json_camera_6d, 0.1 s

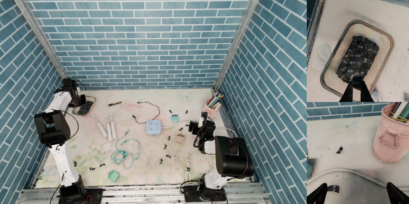R 286 133 960, 7 -37 92, 100 7 -5, 92. L -481 14 1020, -11 25 96, 96 -22 16, 13. Camera 881, 0 -65 -76
{"right": {"position": [0.286, 0.133, 0.960], "rotation": [0.050, -0.925, -0.377, 0.996, 0.074, -0.050], "gripper": 0.092}, "left": {"position": [-0.481, 0.014, 1.020], "rotation": [-0.248, -0.945, 0.215, 0.963, -0.216, 0.162], "gripper": 0.013}}

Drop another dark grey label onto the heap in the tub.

{"right": {"position": [0.286, 0.133, 0.960], "rotation": [0.050, -0.925, -0.378, 0.996, 0.074, -0.050], "gripper": 0.092}, "left": {"position": [-0.494, 0.015, 1.054], "rotation": [-0.214, -0.960, 0.182, 0.970, -0.185, 0.160], "gripper": 0.000}}
